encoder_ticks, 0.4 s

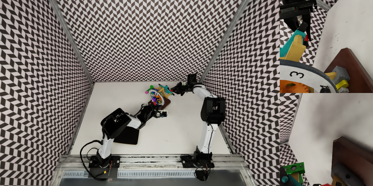R joints -3 121 97 -32 -42 52, 522 -212 124, 44 63 -64, -46 -45 -77, 16. L joints -48 116 52 53 -1 60, 364 -90 113, 67 -72 -19, -48 -23 -85, 0. Camera -120 56 881, 63 1 -78, 0 -100 -2
2016,3426,3150,1685,1571,2634,16,1506,3365,2645,2653,2038,2731,0

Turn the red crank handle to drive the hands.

2016,3426,3151,1685,1571,2634,0,1552,3406,2622,2713,2088,2744,0
